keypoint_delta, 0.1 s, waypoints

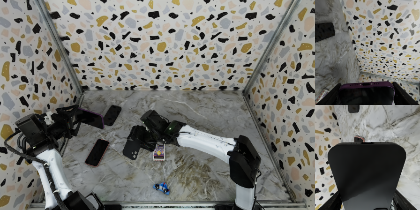R -89 720 398, -67 72 17, 71 69 -16, 74. L -329 588 449, 34 26 90, 5 -97 26, 72. Camera 889, 1 76 65, 100 -1 0

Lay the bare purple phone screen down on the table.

R473518499546568474562514488 L499501500495509500496490505
